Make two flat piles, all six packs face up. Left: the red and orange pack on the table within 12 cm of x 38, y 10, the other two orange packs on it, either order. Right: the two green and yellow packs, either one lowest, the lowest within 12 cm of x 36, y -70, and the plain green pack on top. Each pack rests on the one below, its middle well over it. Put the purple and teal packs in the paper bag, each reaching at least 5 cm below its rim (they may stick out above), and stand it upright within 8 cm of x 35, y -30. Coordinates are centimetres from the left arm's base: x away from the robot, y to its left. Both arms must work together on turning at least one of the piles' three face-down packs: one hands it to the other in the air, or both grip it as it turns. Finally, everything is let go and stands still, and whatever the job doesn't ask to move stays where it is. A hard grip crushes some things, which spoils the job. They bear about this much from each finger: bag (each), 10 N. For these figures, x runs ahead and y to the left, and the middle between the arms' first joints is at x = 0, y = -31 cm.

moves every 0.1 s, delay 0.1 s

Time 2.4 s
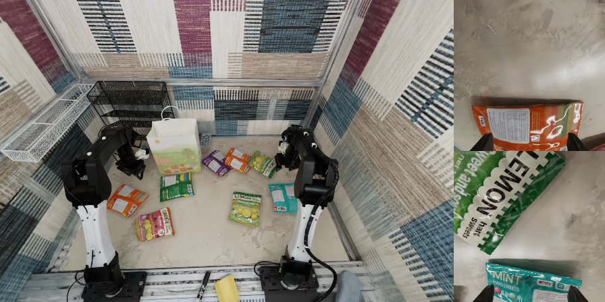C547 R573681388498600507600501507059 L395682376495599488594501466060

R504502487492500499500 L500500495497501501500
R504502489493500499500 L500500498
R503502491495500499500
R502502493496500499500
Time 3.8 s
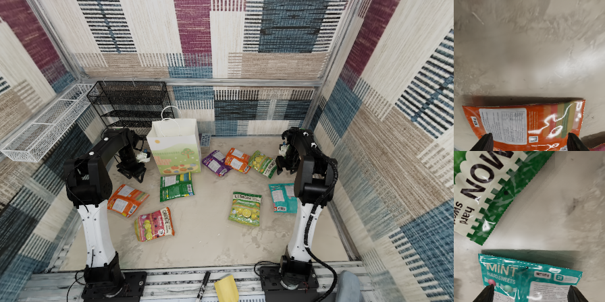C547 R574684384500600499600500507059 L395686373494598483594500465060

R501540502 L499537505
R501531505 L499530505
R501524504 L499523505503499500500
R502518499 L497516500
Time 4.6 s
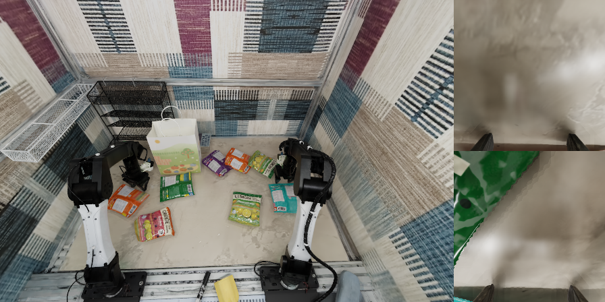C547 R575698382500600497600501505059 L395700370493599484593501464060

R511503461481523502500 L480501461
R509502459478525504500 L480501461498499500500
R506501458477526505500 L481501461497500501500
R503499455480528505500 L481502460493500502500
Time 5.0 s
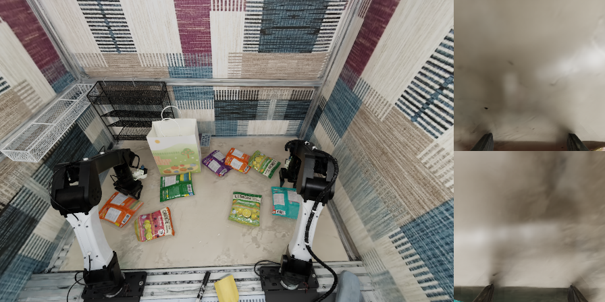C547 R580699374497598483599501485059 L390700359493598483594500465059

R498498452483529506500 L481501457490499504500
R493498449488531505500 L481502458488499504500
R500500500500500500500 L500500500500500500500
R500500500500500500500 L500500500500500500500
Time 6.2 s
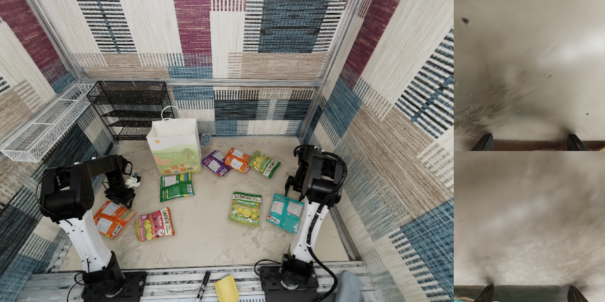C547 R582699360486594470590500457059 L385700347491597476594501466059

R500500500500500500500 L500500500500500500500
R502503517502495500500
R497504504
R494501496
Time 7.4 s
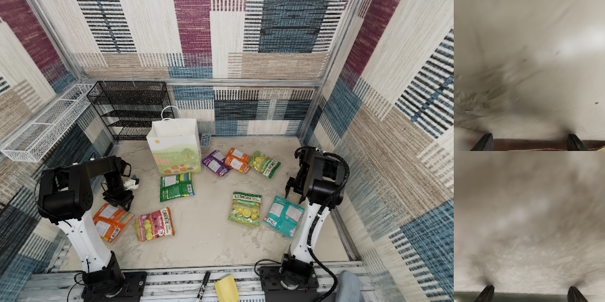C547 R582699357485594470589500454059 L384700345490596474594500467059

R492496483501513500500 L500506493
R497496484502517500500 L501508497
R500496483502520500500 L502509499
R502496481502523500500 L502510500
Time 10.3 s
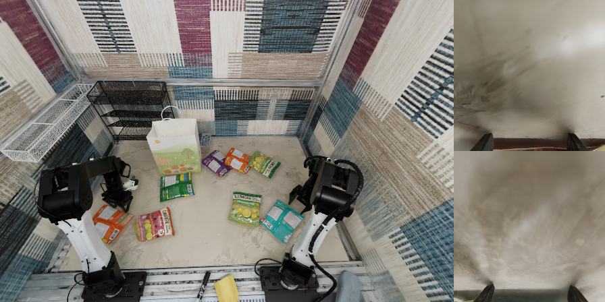C547 R584698347475594478567500425059 L383699344490595472595500468059

R496444502502502505500 L503448498498500500500
R488454515514504512494 L513453501501508496500
R482464529525506517494 L523460505505516492500
R477476545536508522500 L535473513510526486500
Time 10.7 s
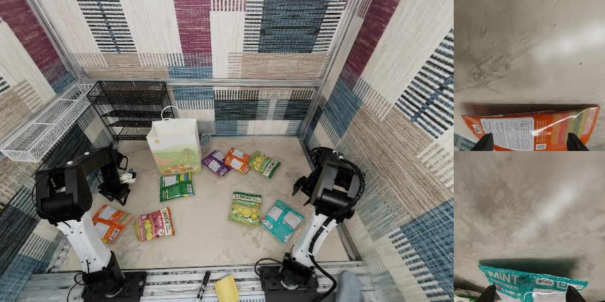C547 R585687353471595485565507424055 L384688347490596472594500465059

R476484558543508523500 L542482520514533482500
R475487563546508524500 L545487527517536479500
R478485568548508523500 L546490532520538478500
R482480567547508520500 L547492533521539477500
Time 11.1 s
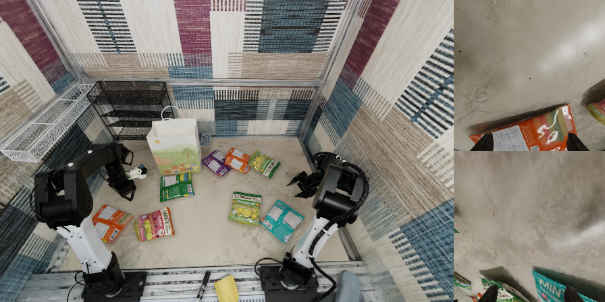C547 R579688365452586518552544427053 L395684353498599484578491438059

R485475565546508519500 L548492534522540477500
R488472560543507516500 L549491534522540476500
R489470555540505515500 L550490535523540476500
R491470548536504513500 L542490530520533479500
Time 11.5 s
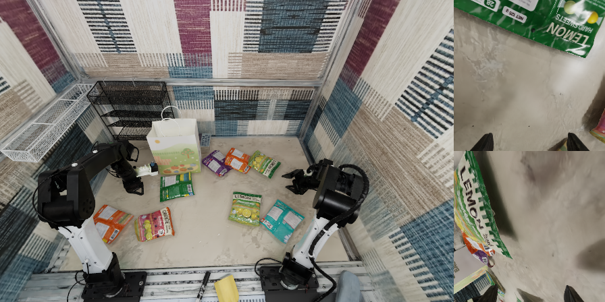C547 R575690379443566549535574442053 L407684362516599498547491412059

R490472543532502511500 L535491527517527483500
R490477533526500509500 L524493520512517488500
R491478524521499507500 L516495513508511492500
R493478516516498505500 L511495509505506494500
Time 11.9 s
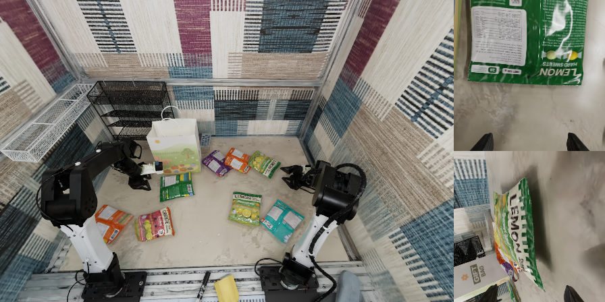C547 R573688390442547566524588458053 L415683367529596505524498403059

R493479510512497503500 L509495507504504495500
R493482506509496502500 L509495507504502495500
R492486503507496502500 L509495506503502495500
R492487502507496502500 L507496505503501496500
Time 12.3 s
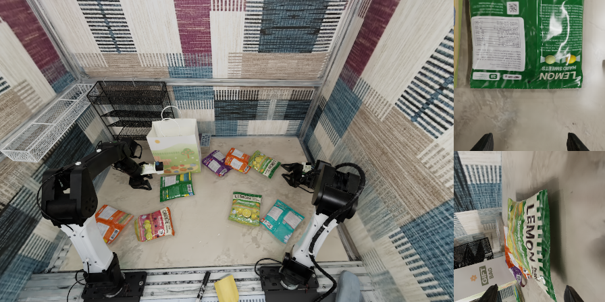C547 R574686393442542570521591464053 L416683368531595505521499402059

R492488502507496501500 L505496504502501497500
R493490501505496501500 L503498503
R495493500504497501500 L501499501
R498495500
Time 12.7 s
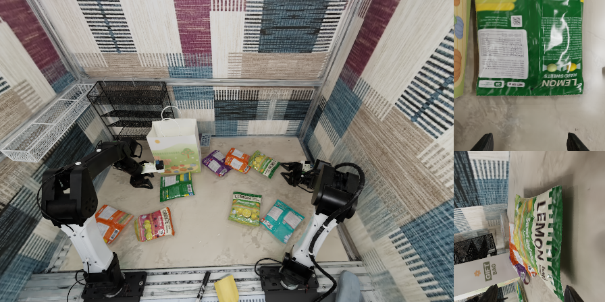C547 R572684393439538570521592468053 L417682369534594507520500402059

R499497500
hold
hold
hold
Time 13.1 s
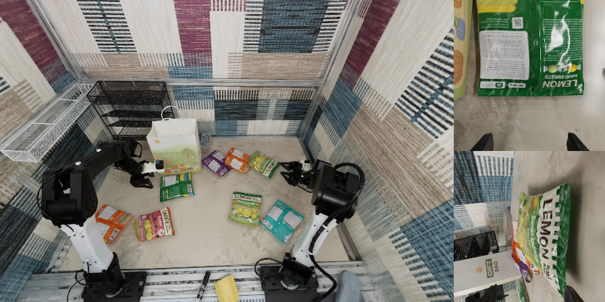C547 R572683393438536570521593470053 L417682369534594507520501402059

hold
R501503500500501499500 L500506499
R501506501 L500511499
R501515503501503498500 L501523499
R501524506501504497500 L502534497
R500530508501505497500 L502538497
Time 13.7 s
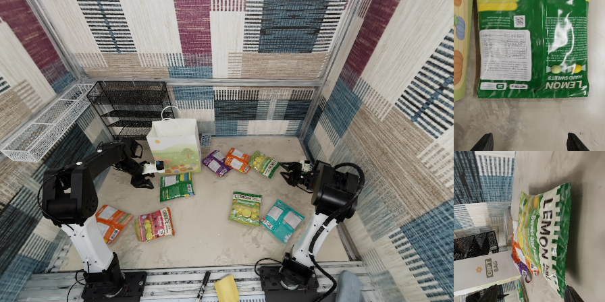C547 R571684393438535570521594472053 L418685370534594508520501402059

R501530509500505497500 L501536500
R501520512501505497500 L500527503
R502511514502504497500 L499521503
R500507516502504497500 L502515502
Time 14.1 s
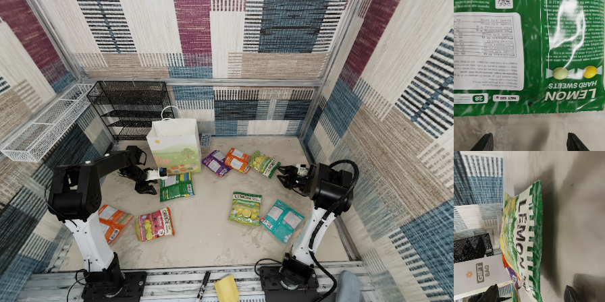C547 R569692394439535571521593471053 L418695369535594506519499402059

R498506518501504497500 L504513501
R496505521500504498500 L512510502500501497500
R496503524500504498500 L519508503500503494500
R499501524501504497500 L523505505500506489500
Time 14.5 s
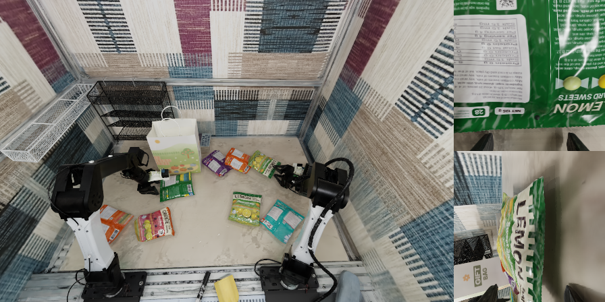C547 R565693397439535571521593471053 L420698370535593507517501402059

R500501522501504497500 L525501507501509485500
R503502518501504497500 L526498510502512482500
R504502516501504498500 L528498507501513480500
R506501513500504498500 L529498505500514479500
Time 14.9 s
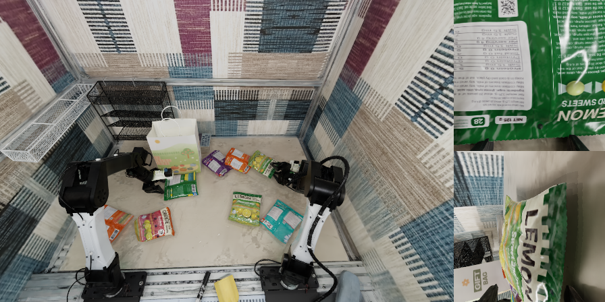C547 R563693401439535571521593472053 L427699374548588506509501400059

R507500511501504498500 L529498501499515479500
R507500511501504497485 L523496499499513481500
R507500510501503497485 L518493496498512483500
R506500510501503497478 L506485494498508488500
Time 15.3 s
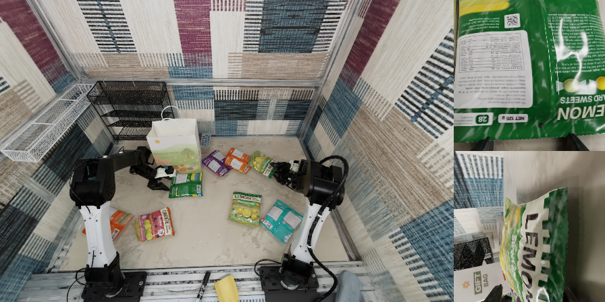C547 R563693402440536571521593471042 L433699377563578500497502400059

R506500510501503497485 L496477494497505492500
R505500508501502498478 L494461493497502495500
R503501505500502499485 L494450493497501496500
R501501502500501500493 L496453492497500497500
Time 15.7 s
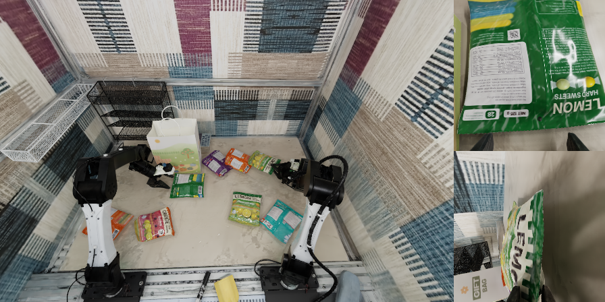C547 R564693404442536573522593471014 L434694378568574495490503401059

L498455491498500497500
L498465491
L498473492
L498479494
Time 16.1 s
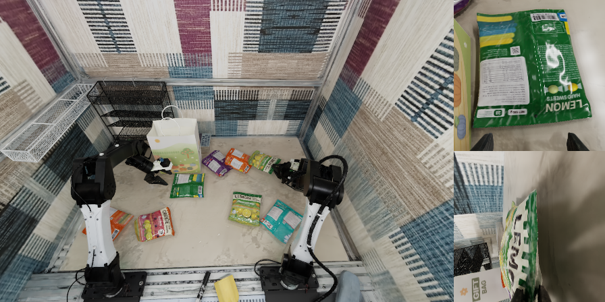C547 R564693404442537573522593471011 L434687377568573493489501401059

L497481496
L497481497
L497481498
L498483499
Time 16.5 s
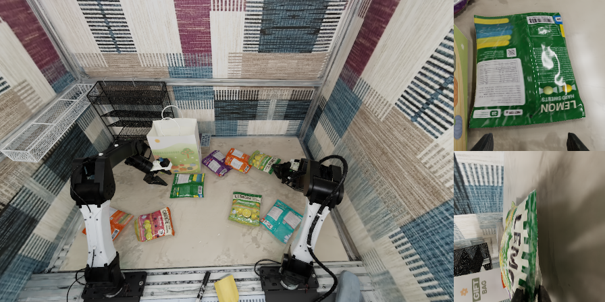C547 R564693404442536573522593471011 L434685376569572492489500401059

L499488499
L500495499
hold
L500502500
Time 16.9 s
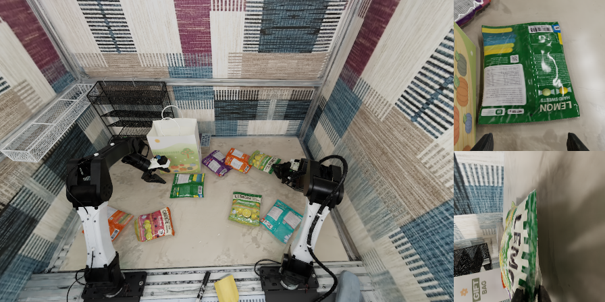C547 R564693404443536573522593471011 L433681376570571494490502401059

L500503500
L500503500
L500503500
L500502500
L500502500
L500502500
L500502500
L500502500
L500502500
L500502500
L500502500
L500502500
L500502500
L500502500
R501499498 L500502497499498501493
R503499496 L500502495498495501493
R506499489500502500500 L500501487497490502500
R510498483500503500500 L501495484498485503500
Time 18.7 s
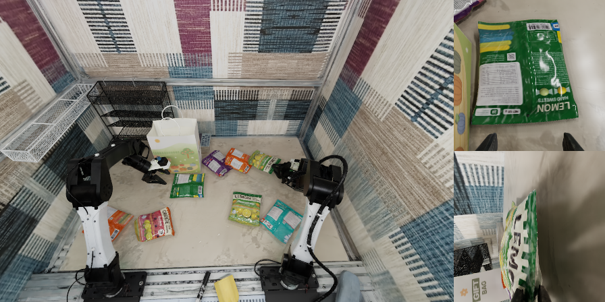C547 R564693404443536574522593471011 L433684374570571494492499400053

R513497475500504500500 L501490481499479504500
R519493471500506500500 L500489482500474505500
R523490467500507499500 L499493482498471506500
R524489465501507499500 L498497483497469507500
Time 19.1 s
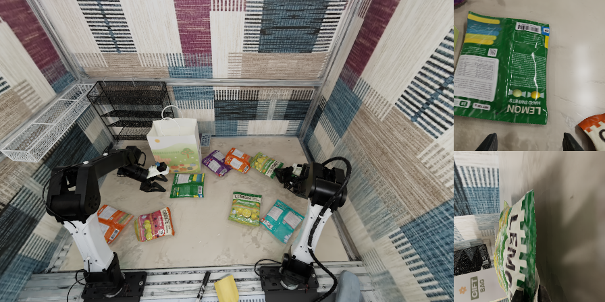C547 R567695397446537576520593469011 L434682363569573503512493401053

R523490464502506499500 L499498482497465508500
R522491464502506499500 L500499477496462508500
R520492466503505499500 L498498474495457509500
R517493468503504499500 L497496474495453509500
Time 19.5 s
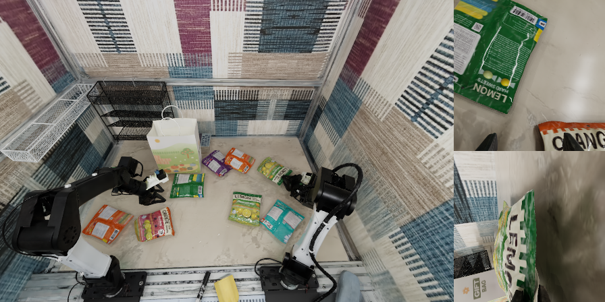C547 R575695386453538580517593466011 L435682350561578517543486411053

R514494472503503498500 L495497473494450510500
R511495475502502498500 L493498471494447510500
R508495480 L490499470493445510500
R505495485502500499500 L487500469493443510500
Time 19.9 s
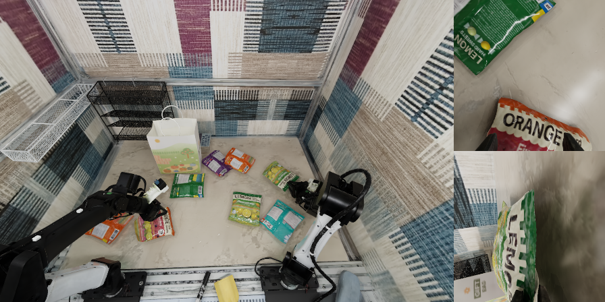C547 R581695379458538583516593466011 L438681335543584531575486435053

R501495489 L484501468492443510500
R498494492 L482503465492442510500
R498494493 L479503465492443510500
R498494493 L478501465494443511500
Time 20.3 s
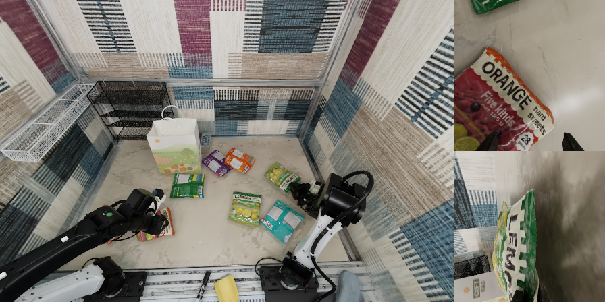C547 R582695377459537583516593466011 L440681320522591535595487473053

R498494493 L479496472497446510500
R498494493 L483492478500451510500
R498495495 L484492488503460508500
R497496498 L485493494505469506500
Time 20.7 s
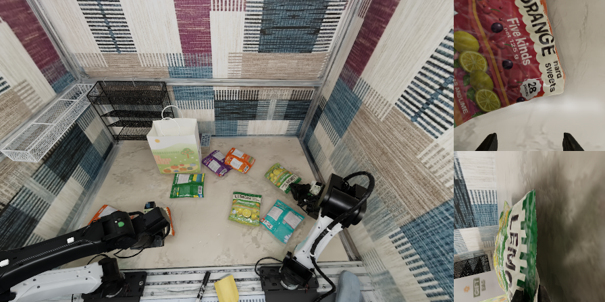C547 R582694376460537584516593467011 L438682307499596528599497515053

R497498499 L487493502507479505500
R498500499 L491493506507487504500
L493493509507493504500
L495493509507496503500
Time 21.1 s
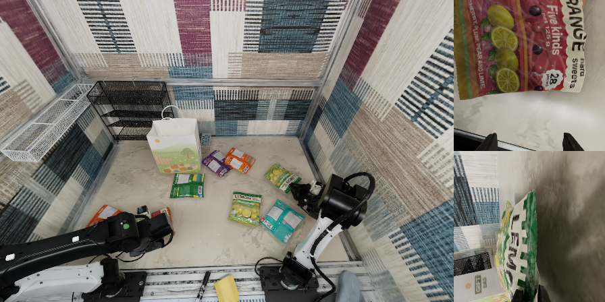C547 R582694376458536583516593468011 L436682304491596526594500534053

L496493509507498503500
L497493510507499503500
L497493509506499503500
L498495507504500503500
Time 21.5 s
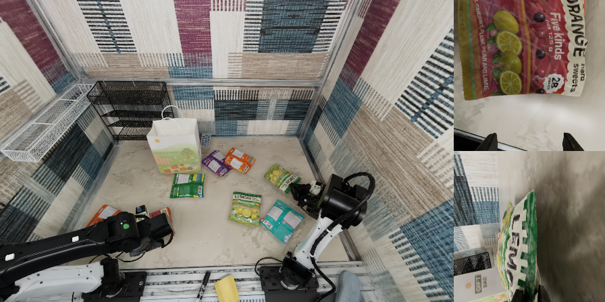C547 R582694376458536583516593467011 L435681305489595529593499536053

L498498504502500502500
L498500501
hold
hold
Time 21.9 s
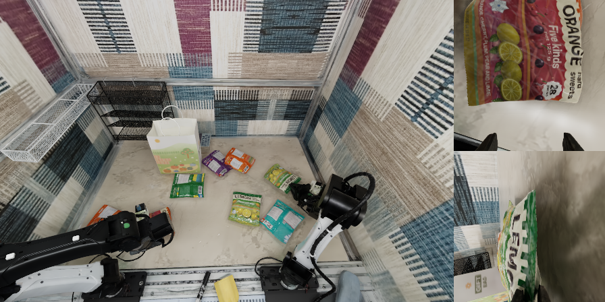C547 R582694376458536583516593467011 L435680307487594531593500537053

hold
hold
R500500500500500500519 L500506500
R500499500500500500519 L500511500
R500499500500501500511 L499524501
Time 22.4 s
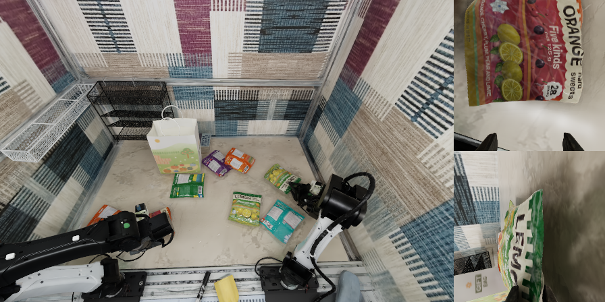C547 R582693376458536583516593468024 L435680307487594531593500537053

L499534501500499500500
R502501497 L500537502
R503501495 L504534504
R507501488 L506527505501499497500
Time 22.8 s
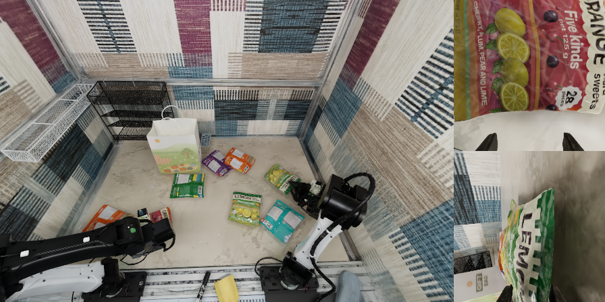C547 R582692375458535583517594469029 L433689306485594530593503537053

R510502481 L506522505501499497500
R510497478 L504517507501499497500
R507492478497500501500 L502514507
R502478482497498501500 L498510514501499499500
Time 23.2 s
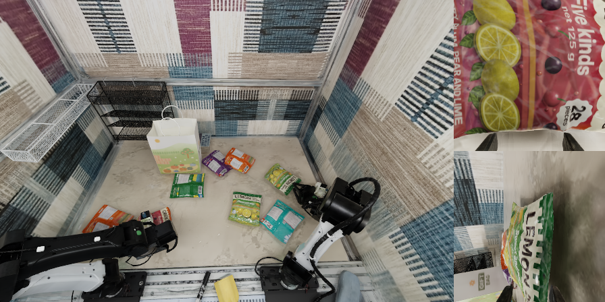C547 R585690371460534585517594470029 L434695307486594531593501538053

R500469485496498502500 L495507521500498499500
R499467488495499503500 L492505526500497499500
R500469491495499504500 L493504528500498499500
R500481492494500505500 L496503528500498499500
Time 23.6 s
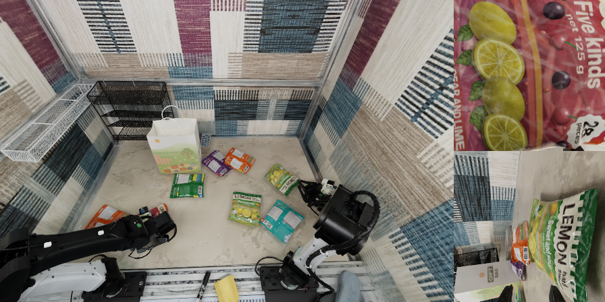C547 R587677368460533585520594473029 L431697313484594530590502543053

R499492493493500506500 L499501530500498498500
R499502495493500506500 L500500532501497497500
R500505497495500504500 L500499532501497496500
R502504499496501503500 L499500532501497496500
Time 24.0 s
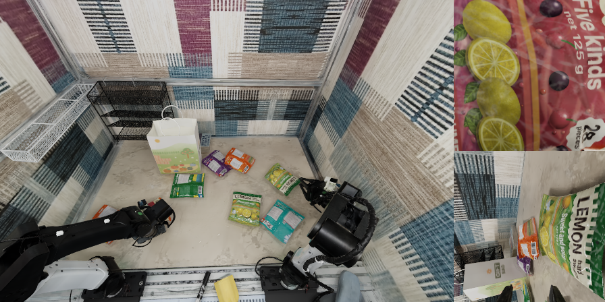C547 R586672366459535584518594470029 L427697321480594528587504549053

R503503500497501502500 L498499532501497496500
R503502500498501502500 L497500532501497496500
R503502501 L497500533501497496500
R503501501 L496500533501497496500
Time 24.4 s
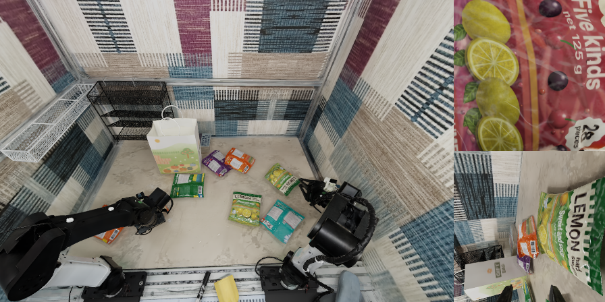C547 R586672365458535584517594469029 L424697330478594527584504555053

R503501501 L496499533502496496500
R502502501 L495499532502496496500
R501503500 L494499532502496496500
R500504500 L492500532502496497500
